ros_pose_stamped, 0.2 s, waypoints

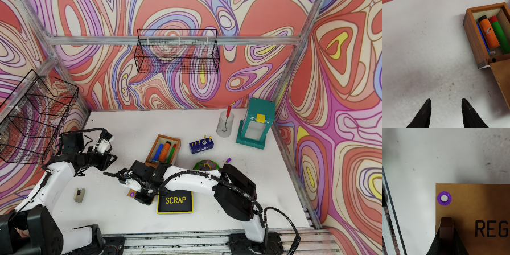R 170 144 87, 6 45 -89, 95 -29 -8, 14. L 326 289 144, 57 -34 -75, -51 -86 0, 35. Camera -124 -49 874, 64 -2 -77, -3 -100 0
right_pose: {position: {x: 0.1700, y: 0.1437, z: 0.0868}, orientation: {x: -0.787, y: -0.571, z: -0.160, w: 0.169}}
right_gripper: {position: 0.0137}
left_pose: {position: {x: 0.3255, y: 0.2887, z: 0.1440}, orientation: {x: 0.901, y: -0.248, z: 0.343, w: 0.095}}
left_gripper: {position: 0.0355}

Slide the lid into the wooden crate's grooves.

right_pose: {position: {x: 0.1790, y: 0.1431, z: 0.0789}, orientation: {x: -0.793, y: -0.575, z: -0.147, w: 0.138}}
right_gripper: {position: 0.0000}
left_pose: {position: {x: 0.3255, y: 0.2887, z: 0.1442}, orientation: {x: 0.901, y: -0.248, z: 0.343, w: 0.095}}
left_gripper: {position: 0.0351}
